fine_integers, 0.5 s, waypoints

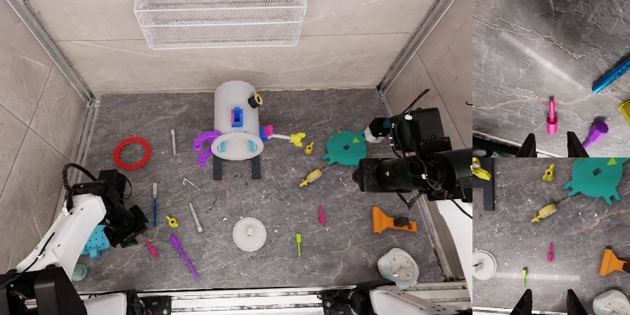R 261 -269 274, 35 8 -93, 0 -100 -8, 31. L 188 297 57, -19 -15 -97, 63 -78 0, 25. Camera 33 30 838, 45 -2 -89, -4 -100 0
26149,-26886,27415,-30089,195,-5465,3084,18767,29745,5699,28637,10131,-3558,2493

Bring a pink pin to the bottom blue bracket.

26130,-26889,27408,-30103,194,-5448,3042,18982,29187,3761,28641,10112,-3045,2446
